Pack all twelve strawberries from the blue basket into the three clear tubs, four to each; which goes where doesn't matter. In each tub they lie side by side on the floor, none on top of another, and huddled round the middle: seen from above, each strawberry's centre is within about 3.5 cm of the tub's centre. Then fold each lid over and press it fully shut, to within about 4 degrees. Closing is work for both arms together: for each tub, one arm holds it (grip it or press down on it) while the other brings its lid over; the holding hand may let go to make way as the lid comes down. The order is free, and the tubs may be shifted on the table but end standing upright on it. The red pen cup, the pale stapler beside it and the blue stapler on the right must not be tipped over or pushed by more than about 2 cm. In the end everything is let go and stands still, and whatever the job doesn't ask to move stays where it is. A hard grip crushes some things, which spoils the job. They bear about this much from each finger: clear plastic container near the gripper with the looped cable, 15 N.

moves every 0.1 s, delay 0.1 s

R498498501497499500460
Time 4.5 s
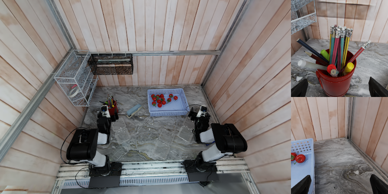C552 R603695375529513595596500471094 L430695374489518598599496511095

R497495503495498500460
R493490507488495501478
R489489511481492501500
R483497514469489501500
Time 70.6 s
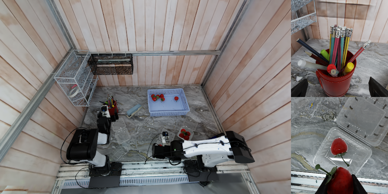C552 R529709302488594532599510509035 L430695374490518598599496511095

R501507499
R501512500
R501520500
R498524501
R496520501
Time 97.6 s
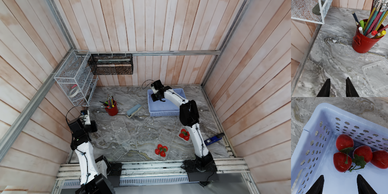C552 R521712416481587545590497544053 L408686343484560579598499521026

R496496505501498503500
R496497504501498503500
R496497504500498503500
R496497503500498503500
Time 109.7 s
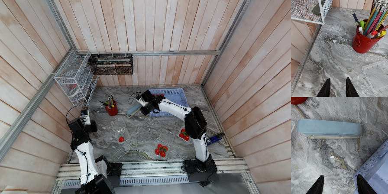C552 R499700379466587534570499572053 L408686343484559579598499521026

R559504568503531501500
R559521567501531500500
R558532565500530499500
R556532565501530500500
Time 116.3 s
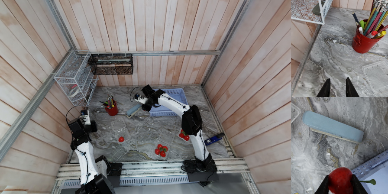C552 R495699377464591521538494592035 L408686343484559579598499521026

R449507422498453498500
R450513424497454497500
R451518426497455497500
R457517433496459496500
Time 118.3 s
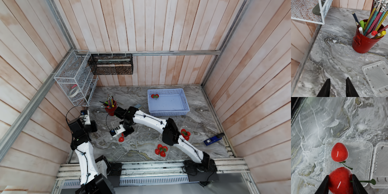C552 R462710329470593480444500583035 L408686343484559579598499521026

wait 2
R500506500
R500513500
R501523500
R498523501502501503500
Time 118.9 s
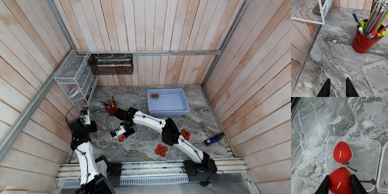C552 R463713328472594479444502583035 L408686343484559579598499521026

R494513502503501505500
R489499505504501508500
R489491506504501507500
R492490505503501505500
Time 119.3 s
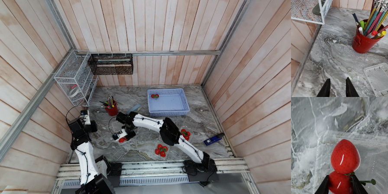C552 R464723327474594477444504583035 L408686343484559579598499521026

R493490505503501504500
R495490504503501504500
R496490504503501503500
R496490503502501503500
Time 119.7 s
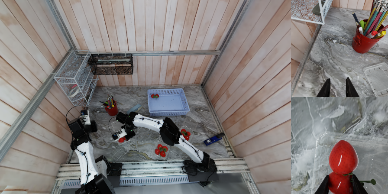C552 R463723328472593478444502583035 L408686343484559579598499521026

R497490503502501503500
R497490503502501502500
R498491502502501502514
R499494502501501501508
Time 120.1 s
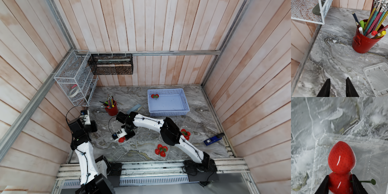C552 R463722328470593479444501583038 L408686343484559579598499521026

R499496502
R501500501
hold
hold
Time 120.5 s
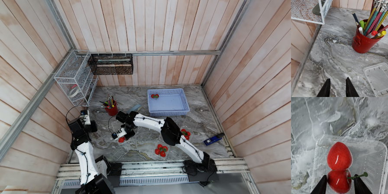C552 R462721328469593480444499583044 L408686343484559579598499521026

hold
R501495500
R501488500
R503469504500501500510
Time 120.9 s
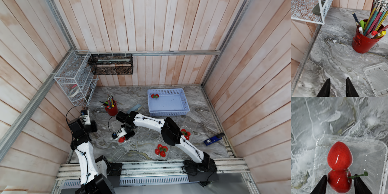C552 R462720328469593480444499583044 L408686343484559579598499521026

R505454507500502500510
R523456529500510501506
R540466549499518502500
R556481567498524501500
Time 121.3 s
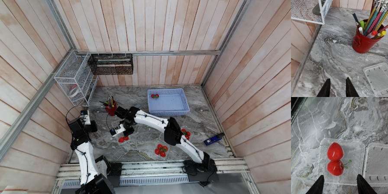C552 R463707331465592483447496585053 L408686343484559579598499521026

R556486580499528504500
R549488580500527506500
R545488574500526507500
R543487572501525508500
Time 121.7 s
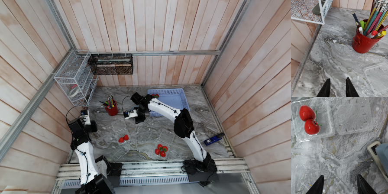C552 R481702354462592491472498596053 L408686343484559579598499521026

R544486571500525508500
R546488572500526509500
R546489574500526509500
R544498575501527509500
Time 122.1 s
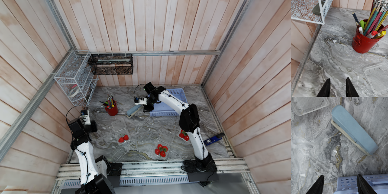C552 R499698380456590506504496600053 L408686343484559579598499521026

R542510575501526509500
R540533572498526508500
R540549570496525507500
R535549563497523507500
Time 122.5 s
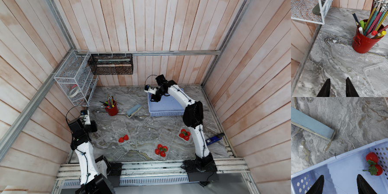C552 R515696403453586522533494594053 L408686343484559579598499521026

R530542558499521507500
R522531549501517507500
R517524544502514506500
R512521532501510504500
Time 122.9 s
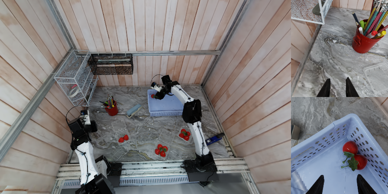C552 R525707419455584530553498585053 L408686343484559579598499521026

R510520524500507503500
R507519515499504502500
R505518510
R504518507
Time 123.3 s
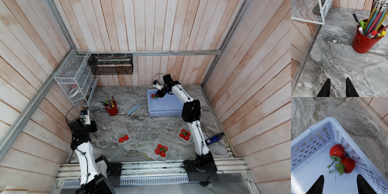C552 R527708425455582534558498581053 L408686343484559579598499521026

R503518506
R503518506
R503518506
R503517504
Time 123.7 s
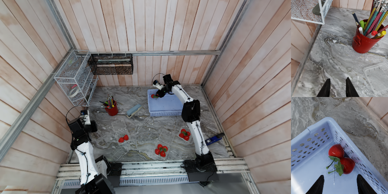C552 R527708425455582534559498581053 L408686343484559579598499521026

R502510503
R500502502
R498499501
R498500500
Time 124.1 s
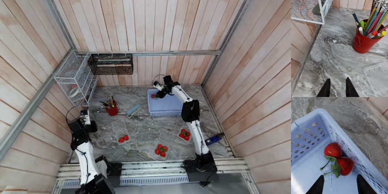C552 R528713427455583534559499580053 L408686343484559579598499521026

hold
hold
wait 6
R499507502
R498514505
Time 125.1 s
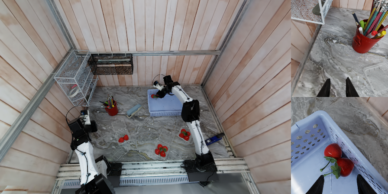C552 R528712427454582534559500581053 L408686343484559579598499521026

R496524509
R495529513501501500500
R495523513
R497514512
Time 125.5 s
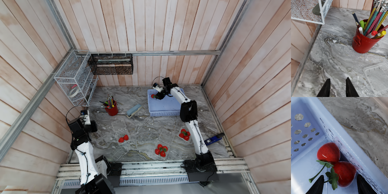C552 R528722429455583532559501580053 L408686343484559579598499521026

R498501510503501500500
R499493508504501500500
R500494505
R500496503
